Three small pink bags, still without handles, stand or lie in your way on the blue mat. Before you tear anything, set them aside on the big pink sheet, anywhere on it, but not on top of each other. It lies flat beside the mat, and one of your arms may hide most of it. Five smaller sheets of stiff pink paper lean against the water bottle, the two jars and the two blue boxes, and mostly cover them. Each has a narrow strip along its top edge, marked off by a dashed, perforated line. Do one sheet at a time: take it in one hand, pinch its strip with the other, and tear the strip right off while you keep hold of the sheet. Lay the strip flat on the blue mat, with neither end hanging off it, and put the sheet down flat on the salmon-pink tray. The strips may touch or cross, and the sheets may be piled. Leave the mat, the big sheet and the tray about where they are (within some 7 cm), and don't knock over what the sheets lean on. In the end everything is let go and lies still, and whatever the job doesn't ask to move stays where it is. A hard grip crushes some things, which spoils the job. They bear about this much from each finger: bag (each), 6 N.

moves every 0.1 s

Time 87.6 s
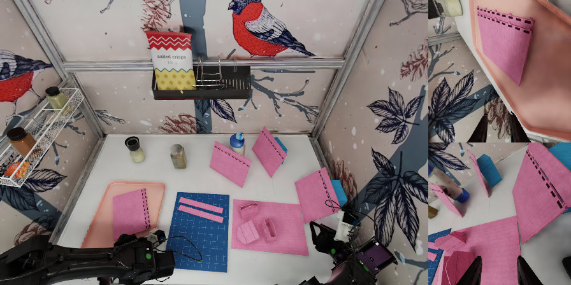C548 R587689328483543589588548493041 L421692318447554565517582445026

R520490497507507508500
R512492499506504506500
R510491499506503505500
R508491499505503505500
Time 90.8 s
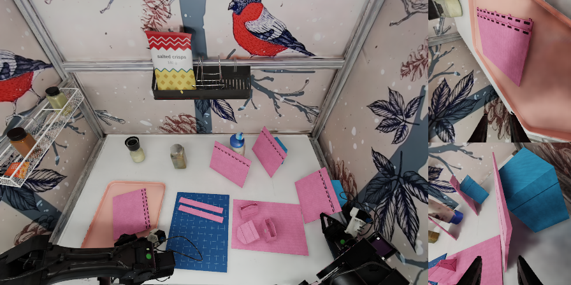C548 R600697340485535592576564488041 L421692318447555565517582445026

R510506526502506496500
R509504519502506497500
R507503515501506497500
R506503511500505498500
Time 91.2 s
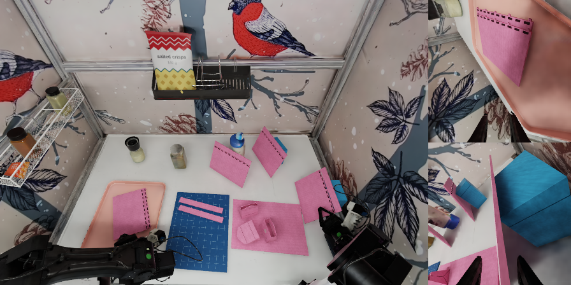C548 R601699345487535593577563488041 L421692318447554565517582445026

R505503509500505498500
R505503505500504499500
R505503504500504499500
R504502502500503499500
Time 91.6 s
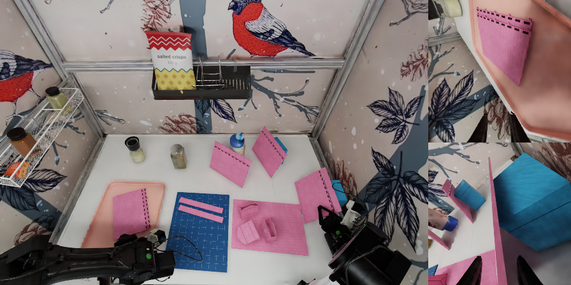C548 R601699347488534593577562487041 L421692318447555565517582445026

R503502502500503499500
R503502502500503499460
R503503502499503500460
R502503501499502500481
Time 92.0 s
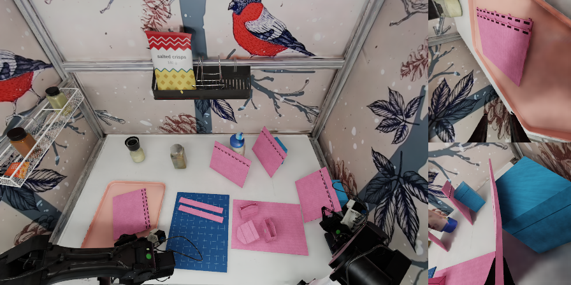C548 R602698347489534594578561487002 L421692318447555565517582445026

R501504499
R501503499
R500503499
R497498499
